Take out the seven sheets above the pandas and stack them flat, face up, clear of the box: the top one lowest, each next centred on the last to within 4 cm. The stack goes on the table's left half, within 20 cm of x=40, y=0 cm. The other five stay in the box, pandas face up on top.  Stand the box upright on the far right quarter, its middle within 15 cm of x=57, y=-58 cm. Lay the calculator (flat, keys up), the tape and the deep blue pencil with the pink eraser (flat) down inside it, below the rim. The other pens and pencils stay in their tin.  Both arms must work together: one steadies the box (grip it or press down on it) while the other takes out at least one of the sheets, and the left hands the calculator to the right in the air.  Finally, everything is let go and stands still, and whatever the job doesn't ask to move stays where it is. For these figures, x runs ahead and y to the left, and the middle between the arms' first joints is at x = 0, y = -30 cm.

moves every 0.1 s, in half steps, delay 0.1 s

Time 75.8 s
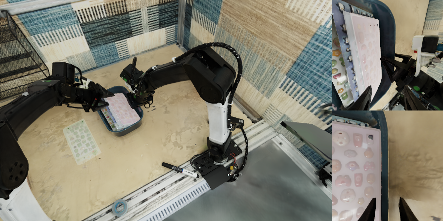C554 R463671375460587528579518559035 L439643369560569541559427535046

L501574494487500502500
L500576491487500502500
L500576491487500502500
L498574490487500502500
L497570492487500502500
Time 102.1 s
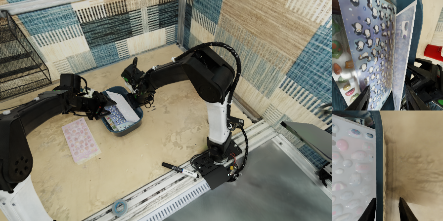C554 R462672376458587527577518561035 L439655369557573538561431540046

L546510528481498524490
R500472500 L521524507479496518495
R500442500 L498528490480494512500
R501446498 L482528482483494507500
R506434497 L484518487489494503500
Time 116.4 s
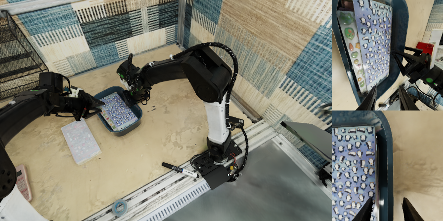C554 R459668376458587525575518563045 L431646361562568540554427542032

R499492502 L500520527505496507500
R499492502 L497518523503496506500
R499494502 L495518522503496508500
R500494500 L496518521503496508500
L496518521503496508500
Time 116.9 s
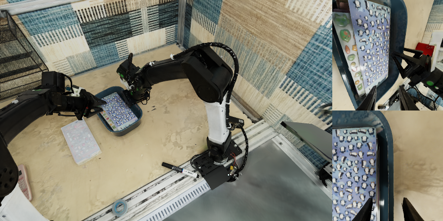C554 R459668376457587525575518563045 L432647362562568541554426541032

L495518518503496506500
L496516516502498505500
L496510512
L498504508
hold
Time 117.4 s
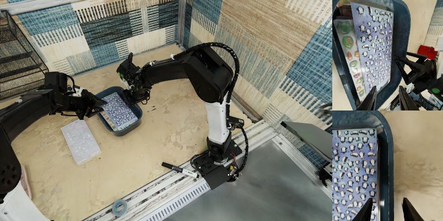C554 R459667376457587525575518563045 L431649364559569542555428542032

hold
hold
hold
hold
L505512498499500502513
L509522500498500504513
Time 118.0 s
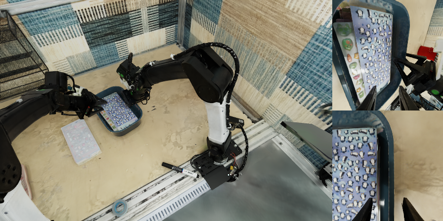C554 R459667376457587525575518563045 L431649365559569542555428541038

L509524500498498504507
R500508500 L508532497495498502509
R500512500 L505534494495496502509
R500516500 L505538491492496503505
R503520499 L505538491492498503500
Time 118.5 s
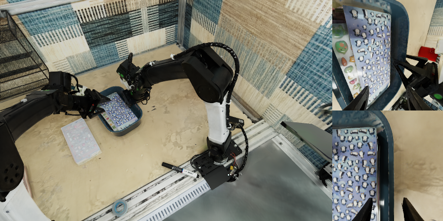C554 R459667376457587525575518563045 L433650366558570543557428540053

R503526499 L502530492493498501500
R505532498498498499500 L500524491494498499500
R504532497 L498518490
R504532497 L498518490
R505530498 L499518488
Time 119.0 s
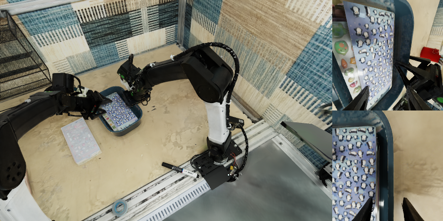C554 R459669376457586526575519563045 L434652366557570542557429541054

R505528498 L498518487
R503524499 L499516488
R503524499 L498508495
R504524497 L497504496
R505524498
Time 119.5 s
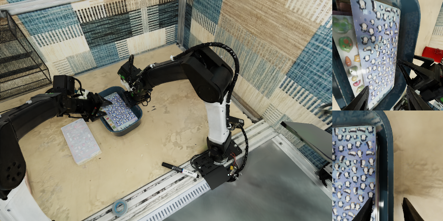C554 R459669376456586526575519564045 L434655365557571541557430543054

R504522500
R504514500
R502508501
hold
hold
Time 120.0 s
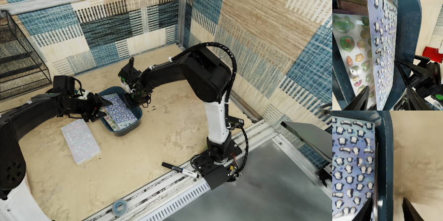C554 R459672375457587525574519564045 L434655364557571541557430543054

hold
hold
hold
hold
R502504501
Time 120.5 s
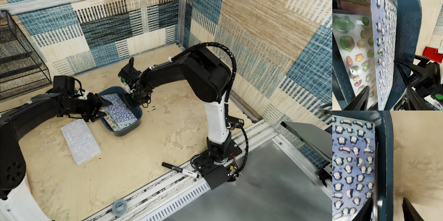C554 R459672375457587525574519564045 L434655364557571541557430543054

R502506501
R500506500
R501504498
hold
hold
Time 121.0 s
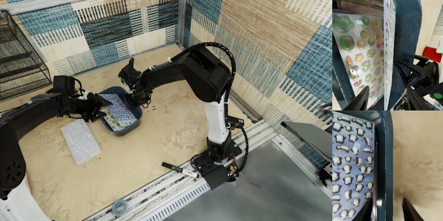C554 R459673375457587524574519564045 L434655364557571541557430543054

hold
hold
L514508512504500497492
L526518523507500495492
L536526530510500489486
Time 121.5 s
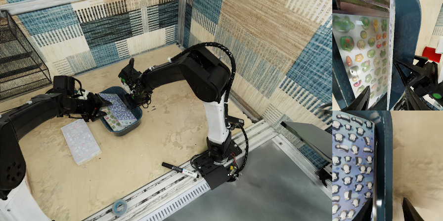C554 R459673375457587524574519564045 L434655366557570542556429543046

L548534534509500487490
R500468500 L536520526506502488495
R499438502 L520502517506502492500
R499438502 L511488510505502494500
R493408505 L508482506505500496500
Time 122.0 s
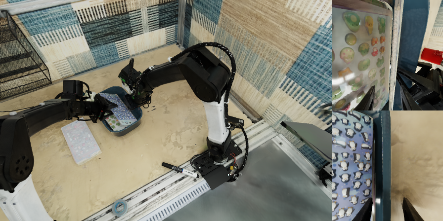C554 R460672375459589523575518564045 L439661369560567544553426541037

R493388505506500505500 L506480505
R494402503504500505500 L507480504
R495394504504500505500 L509476505504502497486
R504396502 L509472505504502497486
R504414500 L509472505504502497492
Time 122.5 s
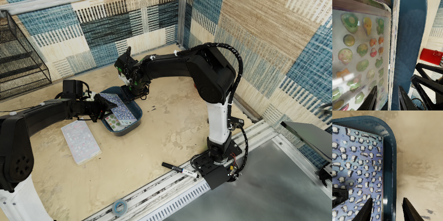C554 R459658376459588523575518564045 L439660369560567544553426541023

R504432500 L509470505504502497477
R506454497 L509470505504502497477
R505466498 L508466506504502497493
R501464503504500505500 L507464504
R497462505506500505500 L496438495
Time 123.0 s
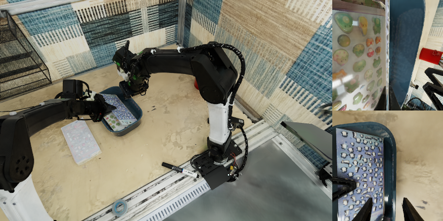C554 R460654375460589523575518564045 L439660369560566544552425541002

R497462505505500507500 L484414487
R495464504505500507500 L476392481
R495470504504500505500 L469378473508502497498
R496484503 L464378470508504497498
L464390465505504498498
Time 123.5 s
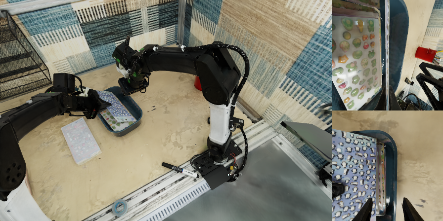C554 R459649376457587524574519564045 L435649366560567544552426542002

R503508499 L458412455506506497498
R503508499 L452432441506508492498
R501508498 L448446435507510490498
R502508501 L447464429508510489498
R500506500 L450476427509514487498
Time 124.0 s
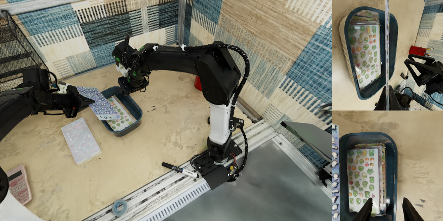C554 R459649376457587524574519564045 L422637358561564547550423540002

R500506500 L455480427512514486498
R477508484502500496496 L454478429515516485498
R454508467505502494500 L456476428517516484498
R434508454506502492500 L458474429518516482498
R425510450506504492493 L462490431518516482498
